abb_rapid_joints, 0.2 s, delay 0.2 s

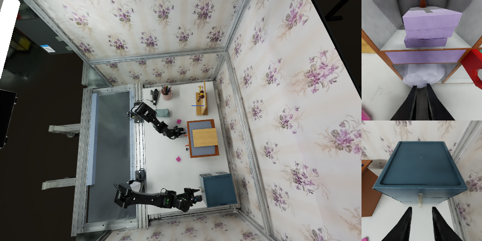R joints -17 88 61 -8 -15 -10, 442 -390 214, 85 2 -53, 2 -100 0, 35. L joints -42 123 46 47 -38 -18, 406 75 24, 92 0 -40, -1 -100 -2, 17. Camera 352 -168 1279, 3 27 -96, 99 -11 0
T_ROB_R: MoveAbsJ [-17.3,87.5,61.5,-8.2,-15.2,-10.2], vmax, fine, tool0;
T_ROB_R: g_MoveTo 34.8;
T_ROB_L: MoveAbsJ [-42.2,123.1,45.9,46.7,-37.8,-18.0], vmax, fine, tool0;
T_ROB_L: g_MoveTo 16.5;

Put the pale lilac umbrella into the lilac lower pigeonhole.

T_ROB_R: g_MoveTo 35.6;
T_ROB_L: MoveAbsJ [-40.9,124.5,48.4,48.2,-36.3,-16.8], vmax, fine, tool0;
T_ROB_L: g_MoveTo 15.7;
